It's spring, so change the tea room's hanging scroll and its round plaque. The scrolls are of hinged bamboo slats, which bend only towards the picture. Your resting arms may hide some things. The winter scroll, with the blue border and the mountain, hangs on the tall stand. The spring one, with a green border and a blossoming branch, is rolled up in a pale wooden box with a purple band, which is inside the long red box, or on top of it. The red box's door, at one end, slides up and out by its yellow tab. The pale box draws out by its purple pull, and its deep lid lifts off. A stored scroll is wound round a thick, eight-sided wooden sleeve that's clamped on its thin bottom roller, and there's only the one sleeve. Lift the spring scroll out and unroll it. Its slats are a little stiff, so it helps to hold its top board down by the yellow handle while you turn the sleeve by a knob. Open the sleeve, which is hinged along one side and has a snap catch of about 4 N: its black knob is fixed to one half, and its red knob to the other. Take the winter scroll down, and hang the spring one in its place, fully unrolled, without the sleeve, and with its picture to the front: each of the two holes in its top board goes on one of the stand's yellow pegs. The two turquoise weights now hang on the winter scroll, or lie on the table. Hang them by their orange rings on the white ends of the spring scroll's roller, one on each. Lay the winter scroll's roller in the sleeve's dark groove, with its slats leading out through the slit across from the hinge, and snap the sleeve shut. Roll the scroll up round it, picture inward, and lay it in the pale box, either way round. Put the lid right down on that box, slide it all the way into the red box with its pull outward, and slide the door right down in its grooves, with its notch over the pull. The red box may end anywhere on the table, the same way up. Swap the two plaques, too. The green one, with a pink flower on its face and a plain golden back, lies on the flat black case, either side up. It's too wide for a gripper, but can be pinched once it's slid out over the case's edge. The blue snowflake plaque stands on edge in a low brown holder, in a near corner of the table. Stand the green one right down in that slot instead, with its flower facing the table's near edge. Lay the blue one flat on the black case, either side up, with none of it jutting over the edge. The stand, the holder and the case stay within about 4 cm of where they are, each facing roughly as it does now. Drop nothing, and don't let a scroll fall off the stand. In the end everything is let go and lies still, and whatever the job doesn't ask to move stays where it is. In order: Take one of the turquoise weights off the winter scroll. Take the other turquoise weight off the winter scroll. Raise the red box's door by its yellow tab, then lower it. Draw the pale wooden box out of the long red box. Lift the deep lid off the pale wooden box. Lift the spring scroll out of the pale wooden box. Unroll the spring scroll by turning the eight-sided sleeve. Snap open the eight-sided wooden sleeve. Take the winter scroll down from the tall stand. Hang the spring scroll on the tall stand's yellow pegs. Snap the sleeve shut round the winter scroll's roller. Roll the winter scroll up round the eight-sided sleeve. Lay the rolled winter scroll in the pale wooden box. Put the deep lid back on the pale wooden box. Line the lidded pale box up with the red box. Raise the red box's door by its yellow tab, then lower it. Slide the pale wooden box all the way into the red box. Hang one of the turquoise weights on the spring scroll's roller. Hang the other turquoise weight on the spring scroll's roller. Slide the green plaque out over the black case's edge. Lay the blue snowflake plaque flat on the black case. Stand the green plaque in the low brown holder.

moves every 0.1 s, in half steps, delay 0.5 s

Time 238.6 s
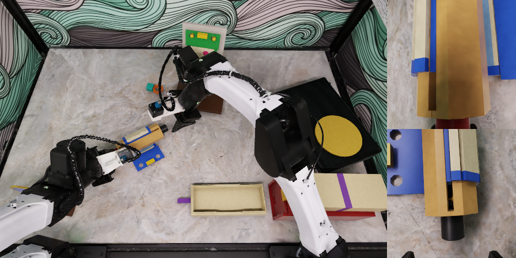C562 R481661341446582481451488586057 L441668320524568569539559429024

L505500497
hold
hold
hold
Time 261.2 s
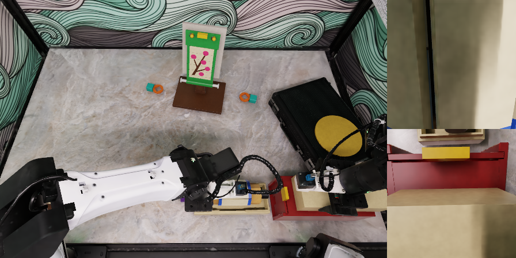C562 R576649287475597501500499600082 L507667288515599507501507400024

L493506496
L493506496
L493506496
L493508496
L493506496
L496502509513500505490
L502498521528500502490
L501494523543500501490
L500492520549500500490
L498488520553498499490
L500486520554496497490
L500484520556496497490
L499480522556496495490
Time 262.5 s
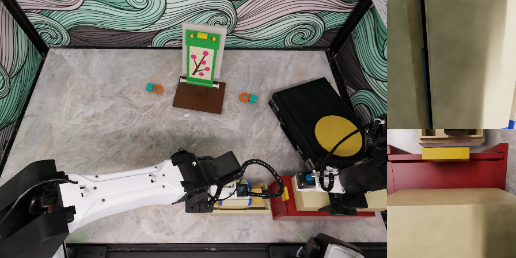C562 R576649287475597501500499600082 L507668289515598516499516401024

L496486518556496495490
L491490512555496493490
L485486503534496495490
L481480492511496498490
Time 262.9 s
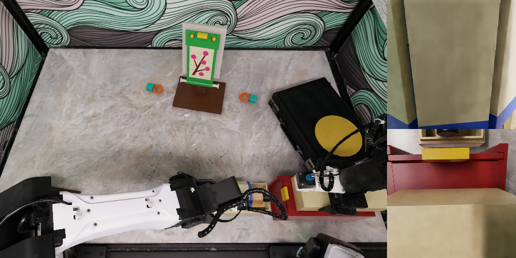C562 R576649287475597501500499600082 L508667288515591540498540409024

L481472486487498501490
L484464480475498503490
L486462477461498500490
L497460477452498496490
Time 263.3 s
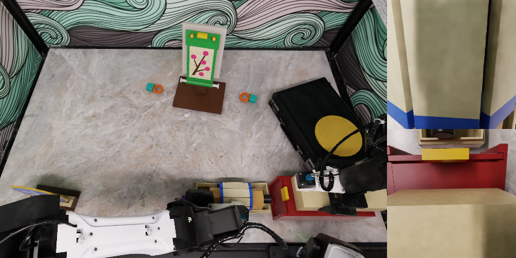C562 R576649287475597501500499600082 L508667288518578560499561421024

L501460478444498492490
L505458477442500492490
L505456475443500490490
L505456475443502490490
